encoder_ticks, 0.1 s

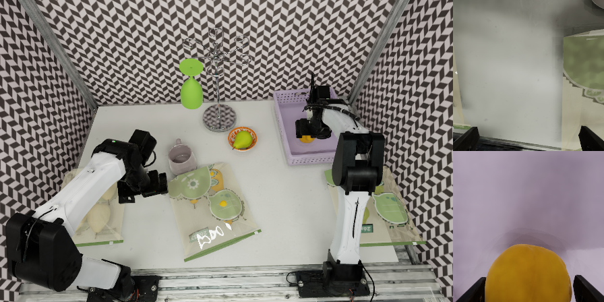R joints -3 131 107 -48 -1 0, 517 -332 44, 30 -2 -95, -5 -100 1, 75. L joints -17 85 68 -72 -1 -30, 243 235 124, 0 1 -100, 23 -97 -1, 92. Camera -88 -14 861, 55 0 -83, -2 -100 -2
2010,3537,3266,1506,2041,2045,75,1857,3017,2819,1232,2039,1709,92

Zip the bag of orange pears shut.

2009,3517,3289,1465,2041,2045,76,1857,3017,2819,1232,2039,1709,92
